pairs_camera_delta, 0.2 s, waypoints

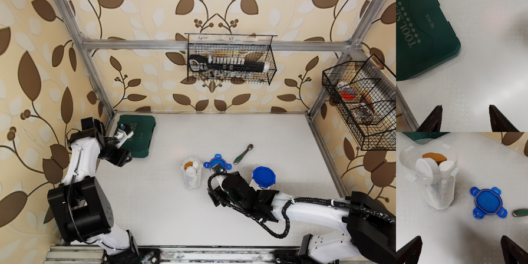R 82 199 829, -40 -13 91, 81 -52 28, 93. L -299 96 860, 23 27 94, 86 39 -33, 59. Camera 885, 0 -64 -77

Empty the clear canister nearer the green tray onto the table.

R: position x=-33 y=-27 z=-32 rotation rx=+12.3 ry=-7.3 rz=+13.0 grip=+1 | L: position x=+1 y=+0 z=+0 rotation rx=+0.2 ry=+0.6 rz=-0.7 grip=-1
